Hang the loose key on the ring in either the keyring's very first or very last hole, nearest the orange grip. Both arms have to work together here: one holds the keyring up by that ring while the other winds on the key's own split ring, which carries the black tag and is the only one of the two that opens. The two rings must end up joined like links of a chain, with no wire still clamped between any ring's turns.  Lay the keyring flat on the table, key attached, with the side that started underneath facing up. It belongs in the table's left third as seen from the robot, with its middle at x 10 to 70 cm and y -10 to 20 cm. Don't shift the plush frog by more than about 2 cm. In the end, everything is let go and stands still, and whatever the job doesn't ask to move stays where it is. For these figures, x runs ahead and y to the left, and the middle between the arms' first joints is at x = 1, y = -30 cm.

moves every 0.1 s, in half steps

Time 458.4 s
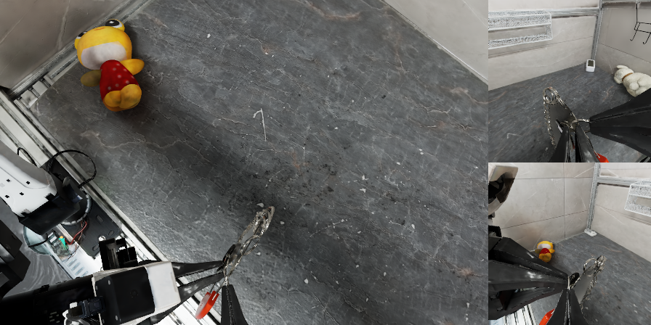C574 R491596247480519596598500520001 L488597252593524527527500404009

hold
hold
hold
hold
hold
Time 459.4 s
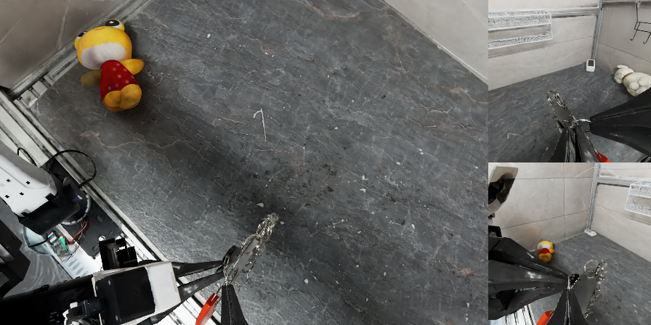C574 R491596247480519596598500520001 L488597252593524527527501404009

hold
hold
hold
hold
hold
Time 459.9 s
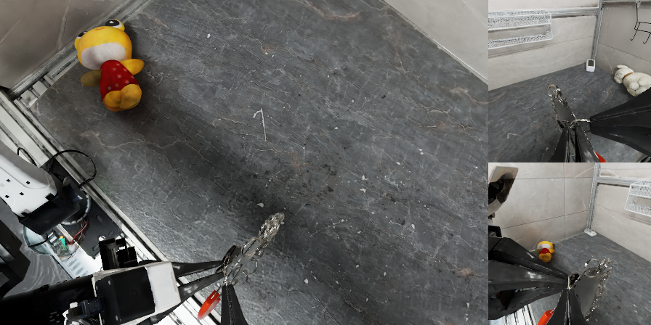C574 R491596247480519596598500520001 L488597252593524527527501404009

hold
hold
hold
hold
hold
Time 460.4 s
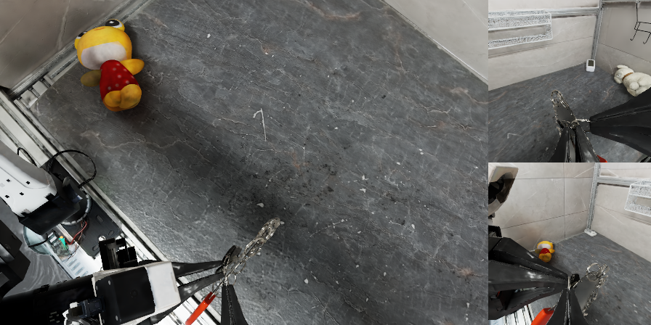C574 R491596247480519596598500520001 L488597252593524527527501404009

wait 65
L500498500
hold
R500500500500496500500 L483492494500496500505
R500500500500492500500 L465486490500492500505
R500502500500484492500 L455488497504504504500
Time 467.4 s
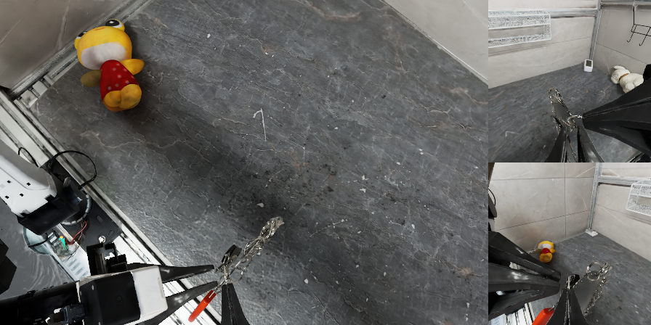C574 R492596248479519596598500521001 L486594249594524525526498403013

R499504499501476482500 L453502516509514508500
R497506497503468475500 L454512533513526513500
R493510493503462469500 L452514531513536515500
R489514492503458466500 L455522514517546520500
R483516489503456463500 L458532500520550523500
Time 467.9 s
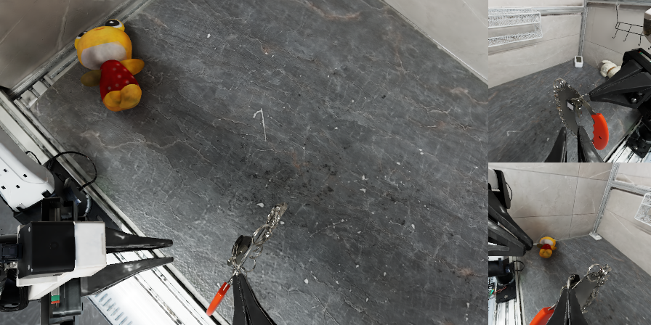C574 R494596250468520593593486535001 L476591256596528508510497401013

R482516487503456460500 L473540490521544518500
R482516487505458458500 L484546490518538510500
R482516490505462455500 L496544493516530504500
R483522489505464452500 L501534490511528497500
R486522492505466452500 L504522487506528494500
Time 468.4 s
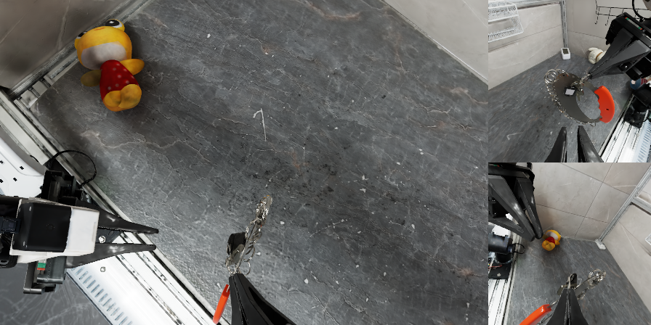C574 R493597250456524586578463550001 L472597259594532493491504400013

R490524490507466450500 L504516487501528490500
R491524492507468450500 L504512487500528489500
R491524489508468452500 L504510484499528487500
R491524489508468452500 L506508483499528487500
R493526490507468453500 L503508483499530487500
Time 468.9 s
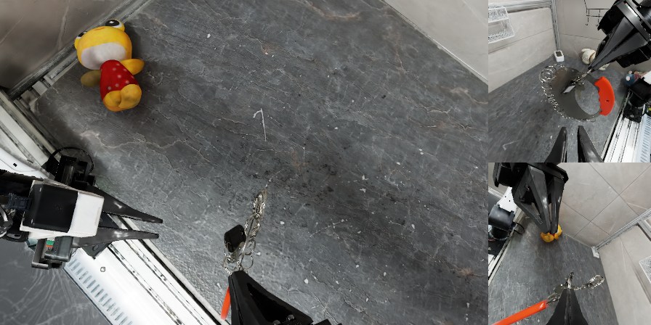C574 R493597250451530581556439556001 L472600262595528484482504402013

R493526490507468453500 L503506483499530484500
R493528490507468453500 L500504480499532484500
R494532489491476458500 L503508477497530483500
R494534489474484463500 L504510476497528480500
R496538490462492468500 L506512475496524479500
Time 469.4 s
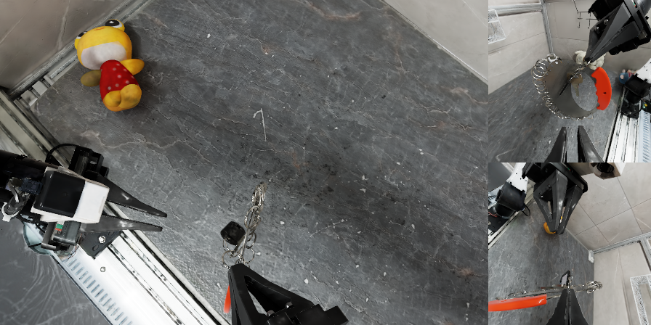C574 R493597252449540576532427560001 L472605264594524475474505404013

R499548487452498469500 L507510476496522476500
R501560482443502469500 L508504480493520473500
R506564480439504468500 L508502486493516473500
R510564476440510475500 L507496484493514473500
R511562472443514481500 L507490482494514475500
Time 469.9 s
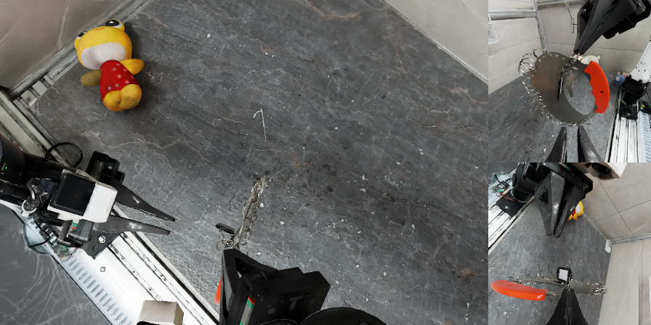C574 R491599255458563565523438575001 L473611263594516470469503405013

R513556465448524493500 L508484483497512477500
R511546463452532506500 L508482489498506482500
R510540465456538516500 L507480487499504484500
R508534469459540519500 L508484489499502487500
R506532475459542521500 L508490491500500489500
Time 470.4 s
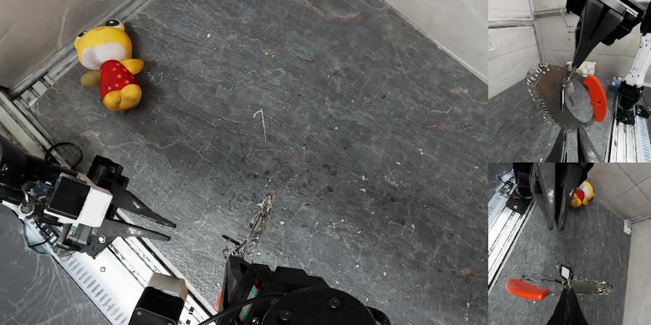C574 R492602254464572560538453580001 L474610262594511467466504406013

R503530477461542523500 L511492494500498492500
R503530477461544523500 L513496496500498492500
R503530475462544524500 L516496496501498493500
R504528476462544524500 L516498496500496494500
R504528476462544524500 L516498493500496494500
